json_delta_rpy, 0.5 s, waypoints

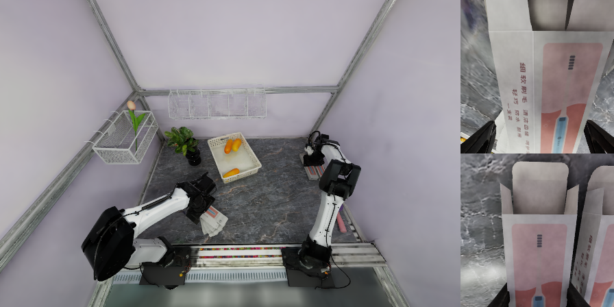R 490 -480 26, 19 -7 -98, 1 -100 7, 47. L 186 161 54, 4 -6 -100, 83 -56 7, 88. Camera -47 22 791, 64 1 -77, 1 -100 0

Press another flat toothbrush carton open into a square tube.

{"right": {"position": {"x": 0.0, "y": -0.1, "z": -4.1}, "rotation": {"roll": 0.3, "pitch": 0.2, "yaw": 0.0}, "grip": 0.41}, "left": {"position": {"x": 3.3, "y": -2.8, "z": -2.6}, "rotation": {"roll": -0.2, "pitch": -0.5, "yaw": -1.1}, "grip": 1.00}}
